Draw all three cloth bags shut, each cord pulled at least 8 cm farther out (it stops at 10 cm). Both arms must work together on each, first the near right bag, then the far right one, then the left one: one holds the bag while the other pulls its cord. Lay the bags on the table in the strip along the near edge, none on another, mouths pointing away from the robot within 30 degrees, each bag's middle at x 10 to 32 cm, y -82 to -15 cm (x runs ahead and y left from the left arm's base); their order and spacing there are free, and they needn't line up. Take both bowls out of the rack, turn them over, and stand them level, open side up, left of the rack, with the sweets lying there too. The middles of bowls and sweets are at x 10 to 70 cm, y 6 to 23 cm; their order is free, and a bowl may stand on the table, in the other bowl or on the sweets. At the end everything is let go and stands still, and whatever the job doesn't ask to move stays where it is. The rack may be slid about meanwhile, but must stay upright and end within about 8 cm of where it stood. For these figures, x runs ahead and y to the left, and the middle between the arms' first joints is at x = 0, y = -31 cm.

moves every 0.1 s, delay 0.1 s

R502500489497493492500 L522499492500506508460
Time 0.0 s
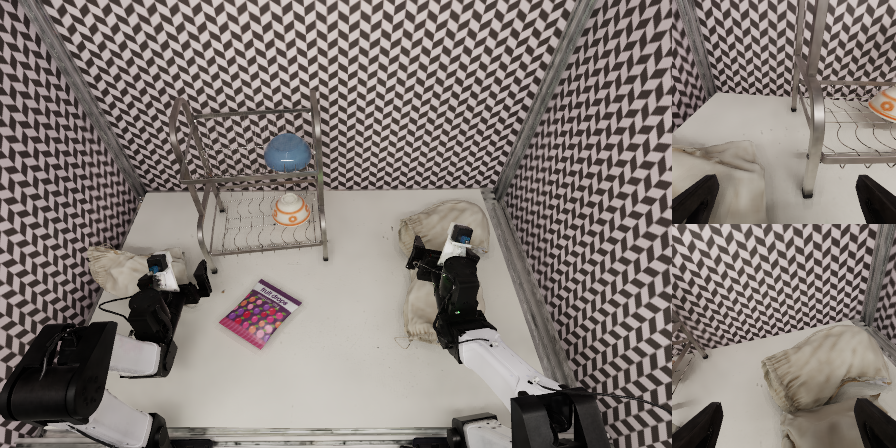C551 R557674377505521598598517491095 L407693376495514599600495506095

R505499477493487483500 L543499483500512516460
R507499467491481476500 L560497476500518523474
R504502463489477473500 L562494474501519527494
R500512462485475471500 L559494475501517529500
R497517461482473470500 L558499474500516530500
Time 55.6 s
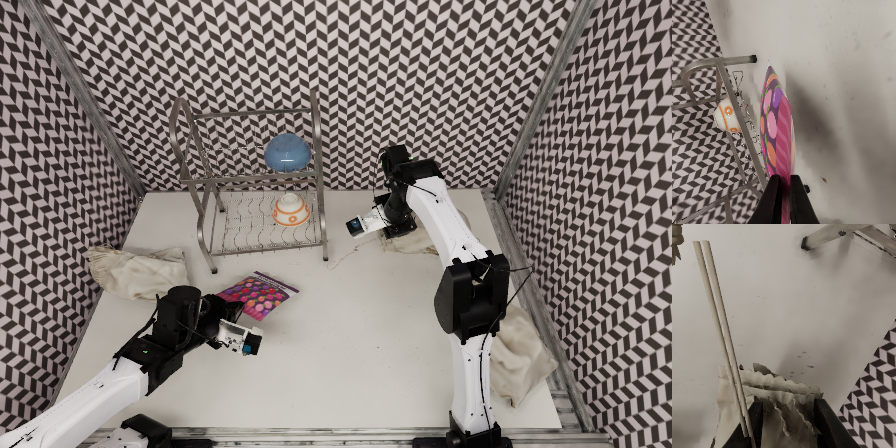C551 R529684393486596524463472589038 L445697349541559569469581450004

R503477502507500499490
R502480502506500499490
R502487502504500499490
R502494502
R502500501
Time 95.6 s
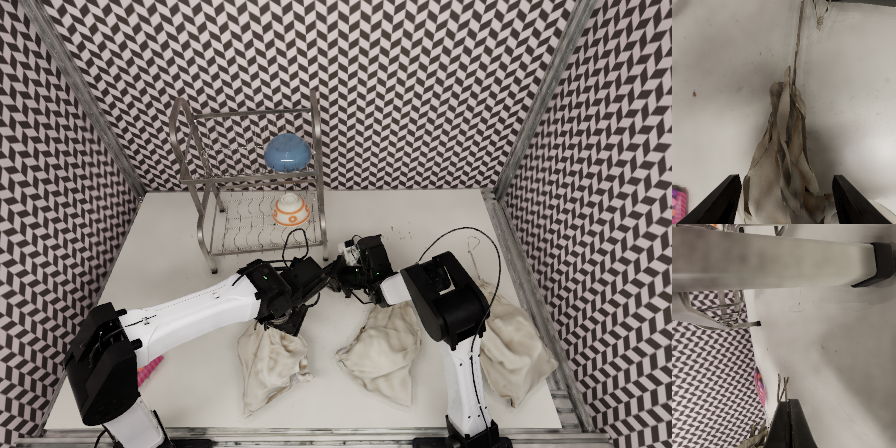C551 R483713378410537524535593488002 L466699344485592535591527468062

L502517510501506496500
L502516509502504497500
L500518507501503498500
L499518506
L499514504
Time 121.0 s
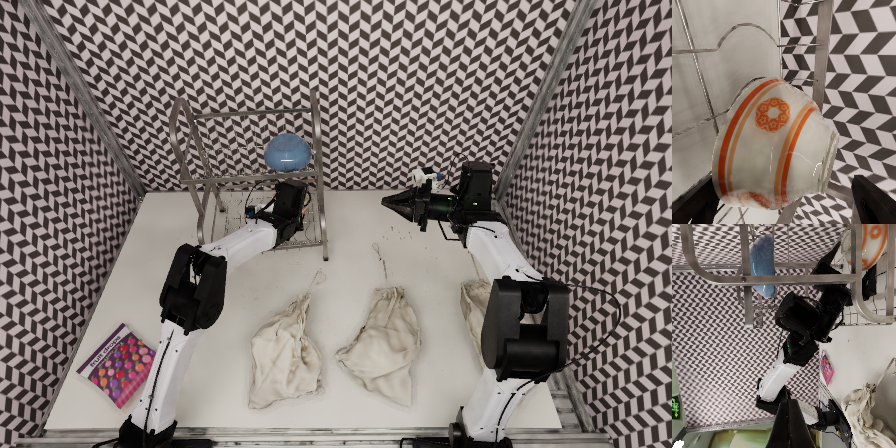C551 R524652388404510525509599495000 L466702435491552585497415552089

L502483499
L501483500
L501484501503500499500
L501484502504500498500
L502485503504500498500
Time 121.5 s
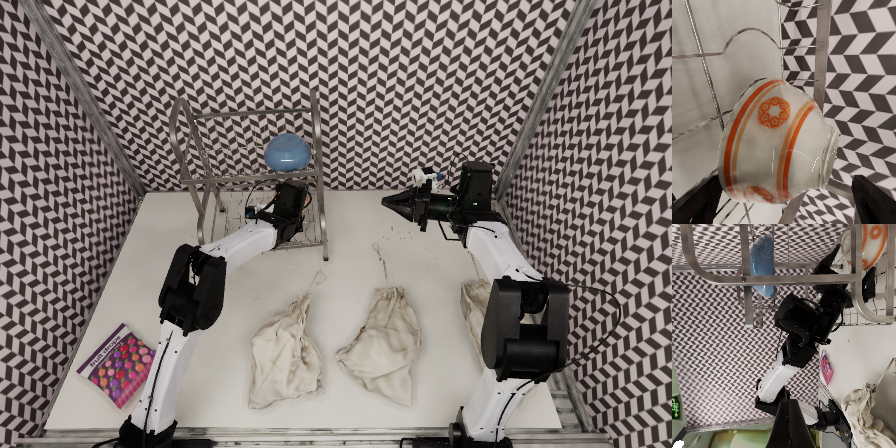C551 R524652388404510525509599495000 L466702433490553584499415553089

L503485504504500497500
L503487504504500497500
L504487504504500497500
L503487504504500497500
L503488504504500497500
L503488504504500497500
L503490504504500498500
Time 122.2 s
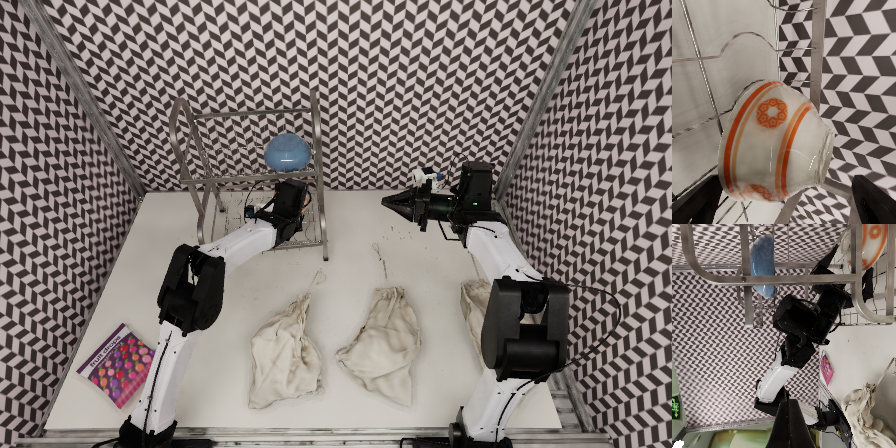C551 R524652388404510525509599495000 L465700433490553585499415553089

L503493503503500498500
L502496502
L501497502
L500498502
L500499502
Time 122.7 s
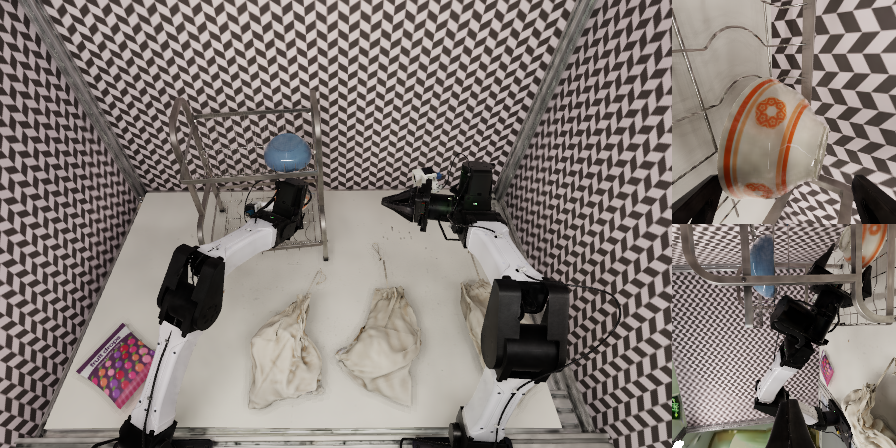C551 R524652388404510525509599495000 L466698434491551586498414551089

hold
hold
hold
hold
hold
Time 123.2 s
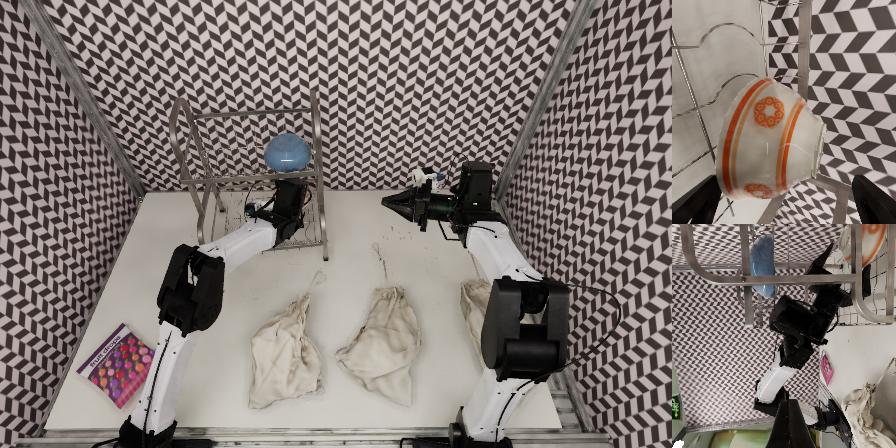C551 R524652388404510525509599495000 L466697434491550586497413550089

L500503499
L500503499
L500503504
L499503508501500501500
L499505512
L499514512500501502500
L498518515501501503500
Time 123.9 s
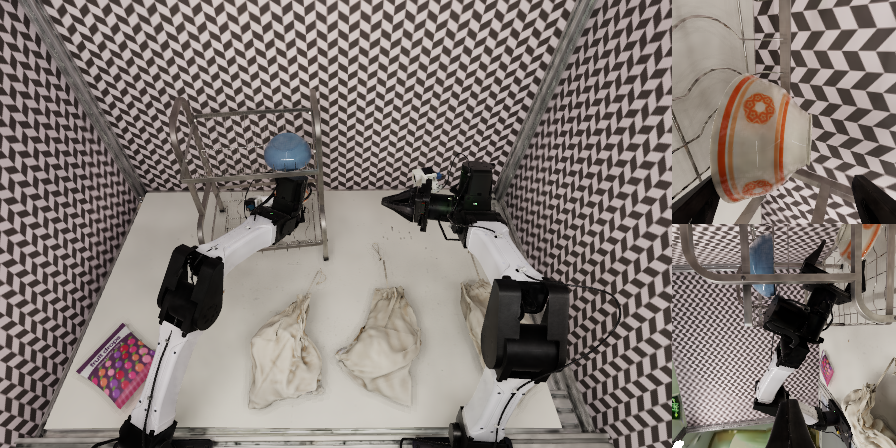C551 R524652388404510525509599495000 L467693436492547588495412547089

L497519516502501503500
L497519517503501504500
L496519517503501504500
L494519517503501504500
L492520517502500505500
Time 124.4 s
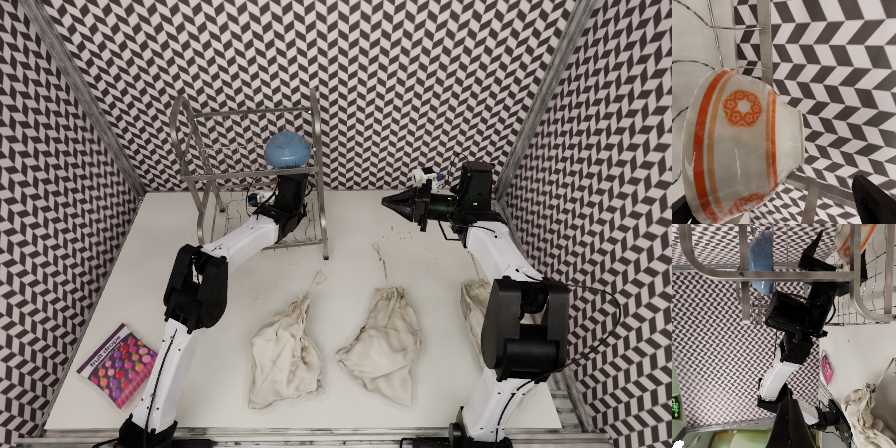C551 R524652388404510525509599495000 L469691441493540591495408540089

L491523513500500505460
L490527509498499505460
L489530504497499505460
L488532503496499505460
L488534502495499505460
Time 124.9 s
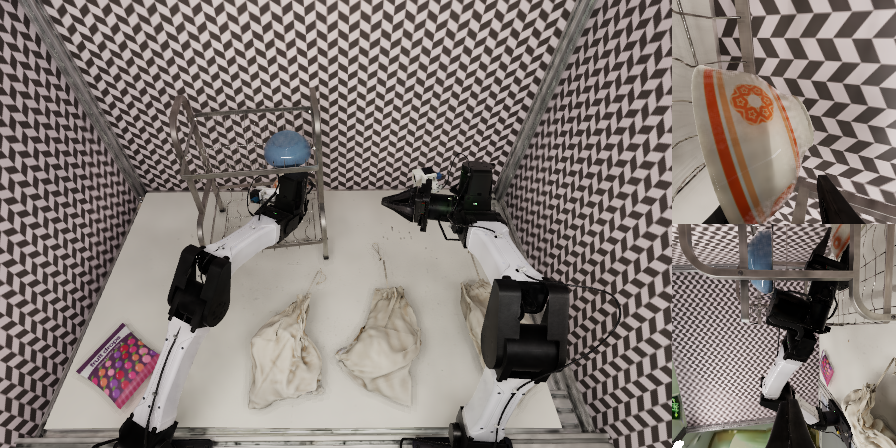C551 R524652388404510525509599495000 L470690444494535594495406535032

L488536501495499505478
L491548496490500506486
L500559491485503506495
L501559491485503506495
L501558491485503506495
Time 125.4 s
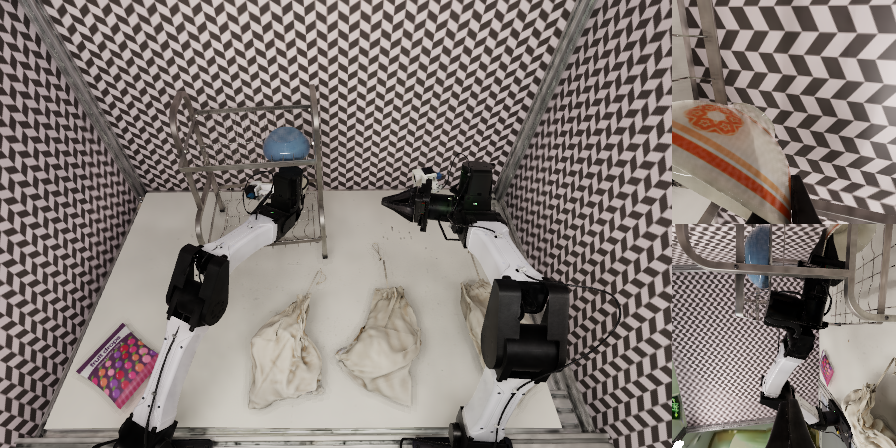C551 R524652388404510525509599495000 L466685447490526596492404525006

L501558491485503506495
L501559491485503506495
L501551489490503507495
L500543487494503507495
L500533487498503507495
L499525489500503507495
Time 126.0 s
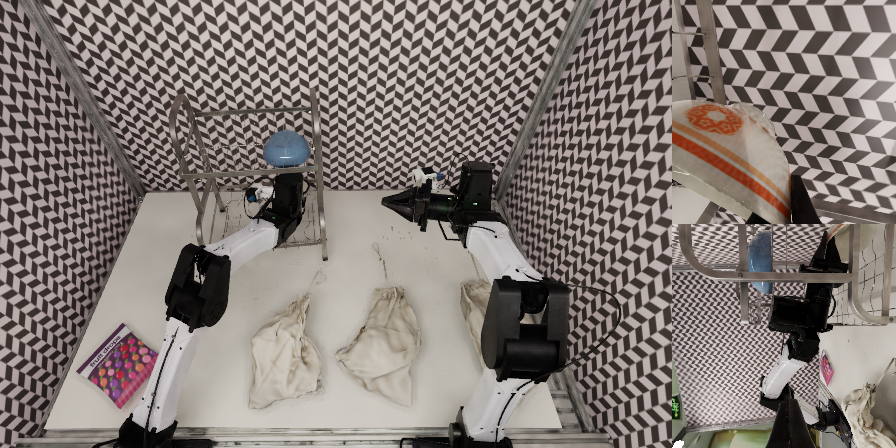C551 R524652388404510525509599495000 L466685445490522597493403521006

L498517492501502507495
L497510493502501507495
L497504493502501508495
L498498492504500508495
L498498494502500507495
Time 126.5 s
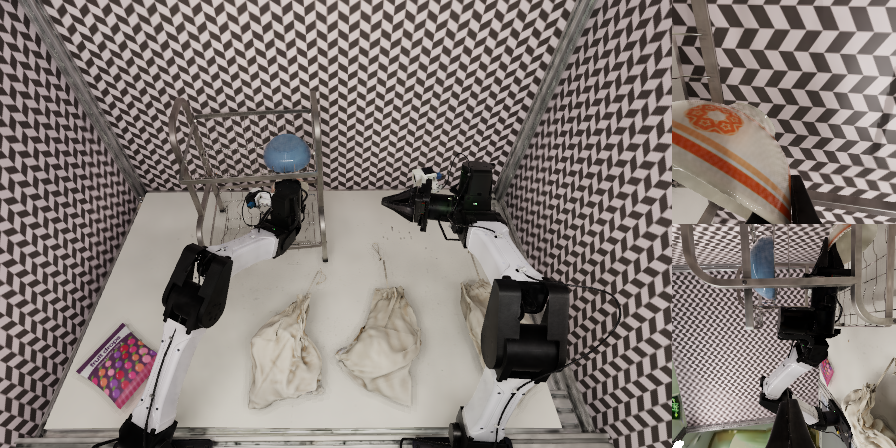C551 R524652388404510525509599495000 L466685442491513599494401513006

L498498496501500506495
L497498498499499505495
L498498498499499505495
L498498498499499505495
L498498498499500504495
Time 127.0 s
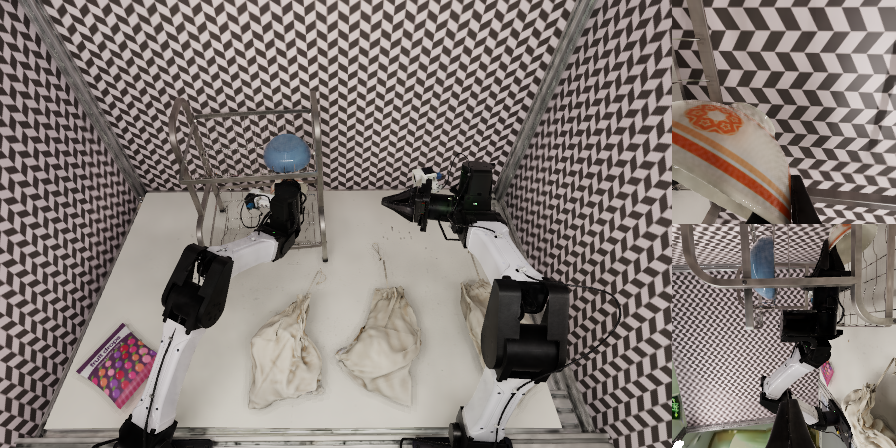C551 R524652388404510525509599495000 L466685442491511599497401510006

L498498498499499503495
L498498499
L498498499
L498498499
L498498500
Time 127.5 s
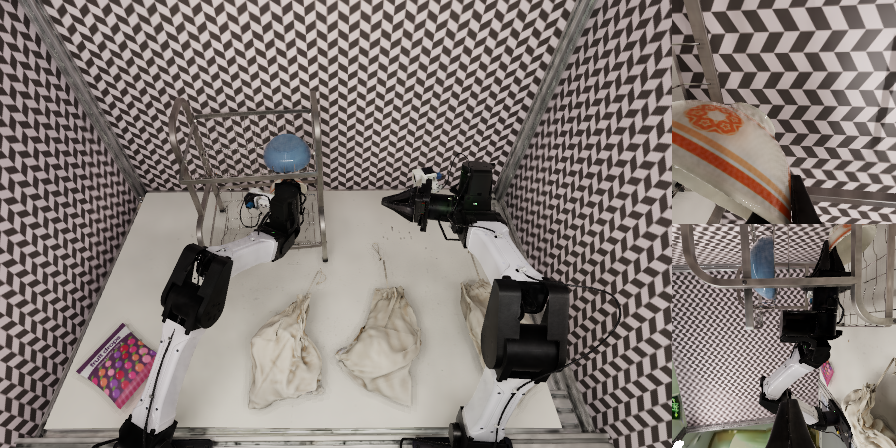C551 R524652388404510525509599495000 L466685441491511599501401511006

L499498500
L500497500
L502496500
L502496500
L502497500
L502489497
L503481494
L503474490
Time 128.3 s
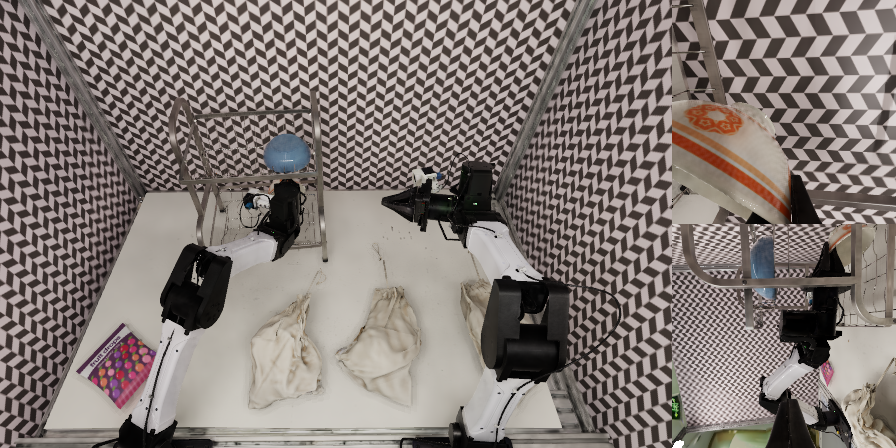C551 R524652388404510525509599495000 L465686441489512599502401513006

L504466489
L505463476503502497495
L505460465504504496495
L505462453503505496495
L508461449504506495495
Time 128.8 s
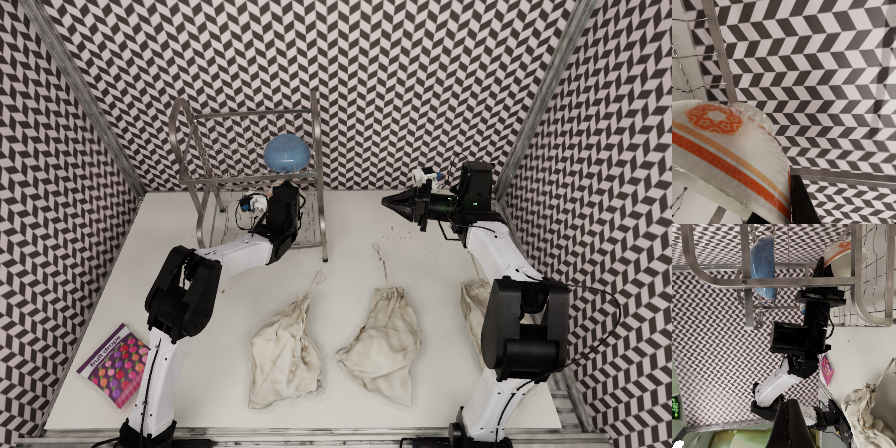C551 R524652388404510525509599495000 L465682431492519598506402520006

L509463446505507494495
L509467444505507493495
L507472440506505493495
L507473438507504493495
L499473439508504497495
